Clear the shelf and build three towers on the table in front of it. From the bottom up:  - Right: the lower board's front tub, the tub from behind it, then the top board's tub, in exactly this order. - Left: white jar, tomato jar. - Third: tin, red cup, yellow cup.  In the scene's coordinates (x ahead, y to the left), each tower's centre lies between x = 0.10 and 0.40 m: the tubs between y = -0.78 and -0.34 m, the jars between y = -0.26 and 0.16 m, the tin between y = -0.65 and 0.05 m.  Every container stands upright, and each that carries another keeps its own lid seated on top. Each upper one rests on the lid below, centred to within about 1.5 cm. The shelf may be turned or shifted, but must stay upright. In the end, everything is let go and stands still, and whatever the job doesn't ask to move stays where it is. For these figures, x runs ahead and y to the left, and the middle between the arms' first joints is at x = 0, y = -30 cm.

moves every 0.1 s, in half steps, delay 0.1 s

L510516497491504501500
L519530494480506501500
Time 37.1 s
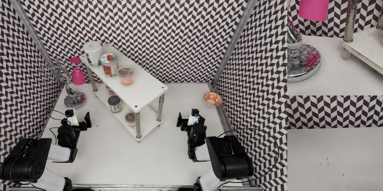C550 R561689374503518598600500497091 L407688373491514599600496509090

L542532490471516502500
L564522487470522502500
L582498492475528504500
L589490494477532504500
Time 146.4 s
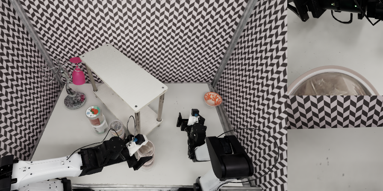C550 R561689374503518598600500497091 L502675317582543538542499409080

L510490497505502491490
L510492497505502493490
L508496496505502493490
L506498496504502495490
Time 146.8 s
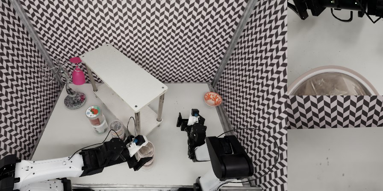C550 R561689374503518598600500497091 L503677317582543538542499409080

L506494496504502495490
L506494496
L506494496
L506494496
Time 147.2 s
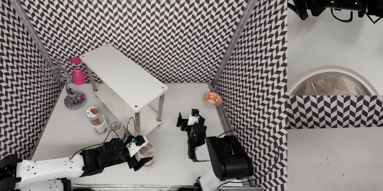C550 R561689374503518598600500497091 L503677317582542538542499409080

L504494495
L504494495
L504494495
L503494497
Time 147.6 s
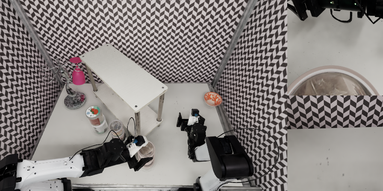C550 R561689374503518598600500497091 L503677317583542538542499409080

L503494499
L502494501
L502496501
L501496503
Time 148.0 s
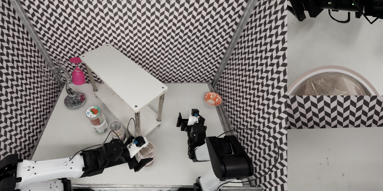C550 R561689374503518598600500497091 L503676316583541537541500409080

hold
hold
hold
hold
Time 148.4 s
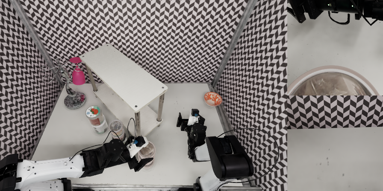C550 R561689374503518598600500497091 L503676316583541537541500409080

L499500502500500500514
L499500502500500500511
L500500500500500500510
hold
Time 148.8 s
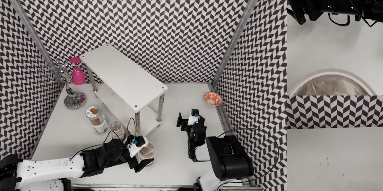C550 R561689374503518598600500497091 L504675317584539538541500409089

L498506499
L496506499
L487510495497500509500
L478512490492500516500
L465484485491500518500
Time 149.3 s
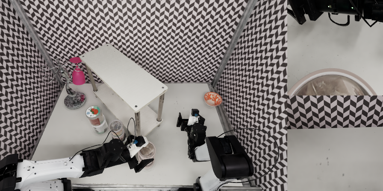C550 R561689374503518598600500497091 L503677316583543537541500409089

L458444482494500515500
L450402480499500504500
L445390476501500496500
L453414478502500494500
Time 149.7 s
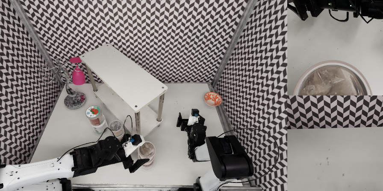C550 R561689374503518598600500497091 L497665314582543537541500409089

L468436484503500492500
L483466489
L492482493
L495484496
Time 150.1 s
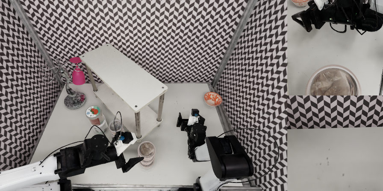C550 R561689374503518598600500497091 L493659312583541537541500409089

L497482497
L497480497
L499478497
L499480497
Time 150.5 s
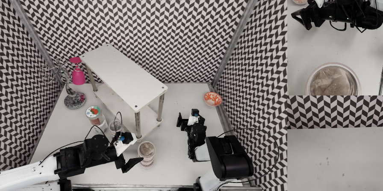C550 R561689374503518598600500497091 L493658312583541537541500409089

L499484497
L498494499
hold
hold
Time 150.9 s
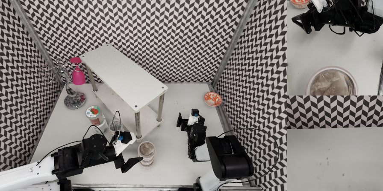C550 R561689374503518598600500497091 L492656311584540537540500408089

hold
hold
hold
hold
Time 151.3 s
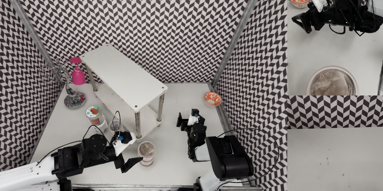C550 R561689374503518598600500497091 L492656311584540537540500408089

hold
hold
hold
hold
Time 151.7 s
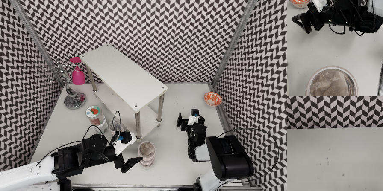C550 R561689374503518598600500497091 L492656311584540537540500408089

hold
hold
hold
hold
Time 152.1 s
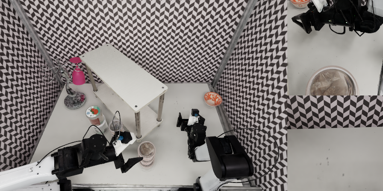C550 R561689374503518598600500497091 L492656311584540537540500408089

done
